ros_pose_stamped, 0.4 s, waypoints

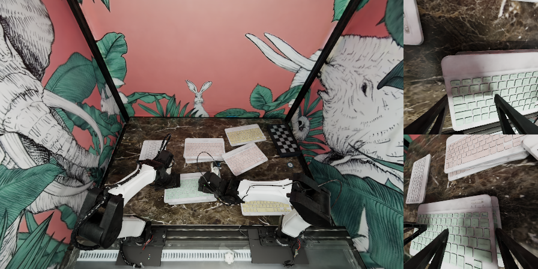R 225 22 68, 57 33 -76, 4 -93 -37, 80. L 215 202 52, 11 -20 -97, 7 -98 21, 78. Camera -132 60 869, 64 -1 -77, 0 -100 1
right_pose: {position: {x: 0.2252, y: 0.0225, z: 0.0682}, orientation: {x: -0.936, y: 0.037, z: -0.295, w: 0.186}}
right_gripper: {position: 0.0801}
left_pose: {position: {x: 0.2148, y: 0.2017, z: 0.0520}, orientation: {x: 0.993, y: 0.040, z: 0.051, w: 0.102}}
left_gripper: {position: 0.0776}

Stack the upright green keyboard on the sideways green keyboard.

right_pose: {position: {x: 0.2373, y: 0.0317, z: 0.0690}, orientation: {x: -0.917, y: 0.057, z: -0.319, w: 0.234}}
left_pose: {position: {x: 0.2455, y: 0.1731, z: 0.0531}, orientation: {x: 0.983, y: 0.016, z: 0.112, w: 0.142}}
left_gripper: {position: 0.0773}
